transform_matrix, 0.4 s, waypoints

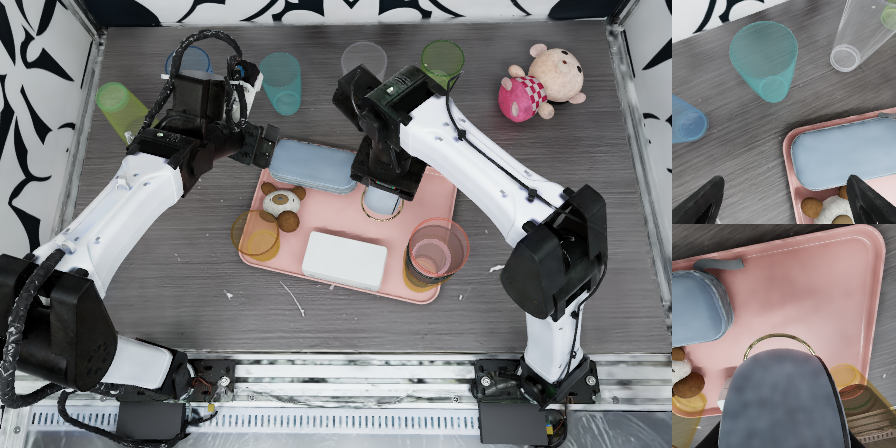R 306 -56 141, -2 0 -100, -37 -93 0, 51. L 414 171 149, 59 -26 -77, -42 -91 -2, 89. Camera 2 1 873, 31 3 -95, 0 -100 -3
right matrix: 0.930 -0.367 -0.015 0.306 -0.367 -0.930 0.002 -0.056 -0.015 0.004 -1.000 0.141; gripper: 0.051
left matrix: 0.689 -0.423 0.589 0.414 -0.338 -0.906 -0.256 0.171 0.641 -0.023 -0.767 0.149; gripper: 0.089

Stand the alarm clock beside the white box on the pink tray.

right matrix: 0.907 -0.420 0.003 0.304 -0.420 -0.907 0.011 -0.033 -0.002 -0.012 -1.000 0.138; gripper: 0.045
left matrix: 0.668 -0.497 0.554 0.470 -0.390 -0.868 -0.309 0.166 0.634 -0.009 -0.773 0.156; gripper: 0.090
